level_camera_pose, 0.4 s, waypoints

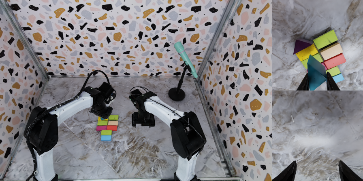R 57 806 420, 0 100 0, 100 0 1, 74. L -157 799 480, 6 98 18, 90 2 -44, 28. Camera 897, 2 77 64, 100 -3 0
R514701355500600500600500501074 L461700370506598518590502456028

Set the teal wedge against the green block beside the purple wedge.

R514701355500600500600500501075 L470702383510599514576501435018
